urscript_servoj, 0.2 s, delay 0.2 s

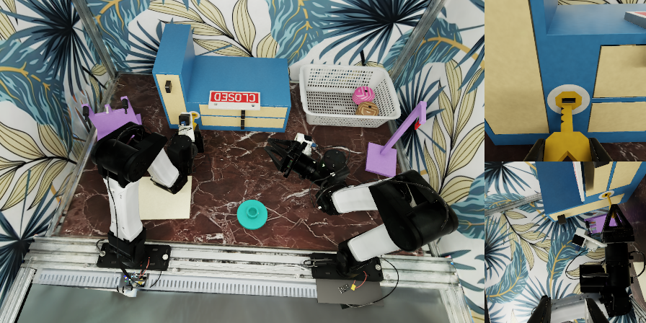R joints 25 84 16 72 -33 106, 285 -69 188, 53 85 5, -19 18 -97, 26. L joints -25 112 29 73 -25 -4, 423 190 77, 98 1 -18, 1 -100 0, 32. Camera -173 6 848, 52 0 -86, 4 -100 2
servoj([0.4385, 1.4620, 0.2878, 1.2499, -0.5711, 1.8453]) # right
rq_move(182) # right
servoj([-0.4314, 1.9607, 0.5070, 1.2798, -0.4343, -0.0741]) # left
rq_move(165) # left

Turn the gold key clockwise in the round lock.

servoj([-0.4304, 1.9634, 0.5236, 1.2917, -0.4339, -0.0715]) # left
rq_move(255) # left
